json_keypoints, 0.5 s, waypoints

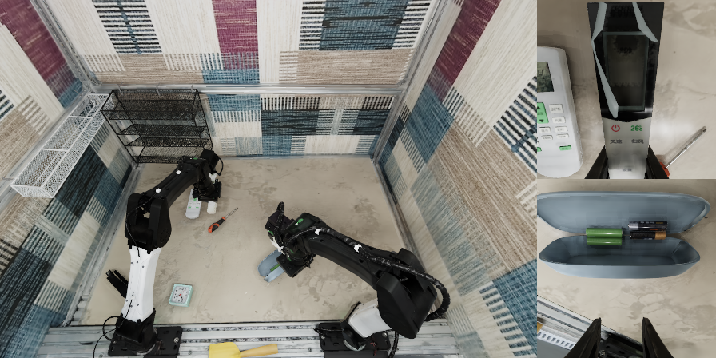R 175 -140 100, -1 -1 -100, 60 -80 0, 36. L 475 163 51, 14 -3 -99, -2 -100 3, 28. Camera -114 -61 890, 64 0 -77, -2 -100 -1
{"right": {"points": [175.5, -139.4, 220.0, 157.8, -118.3, 99.9, 191.4, -162.5, 100.1]}, "left": {"points": [458.2, 167.2, 169.9, 474.2, 139.5, 51.8, 475.3, 187.3, 50.4]}}

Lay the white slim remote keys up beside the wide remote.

{"right": {"points": [175.5, -139.4, 220.0, 158.0, -118.6, 99.9, 191.1, -162.2, 100.1]}, "left": {"points": [452.9, 172.4, 150.5, 459.7, 155.4, 30.5, 459.8, 190.9, 30.8]}}
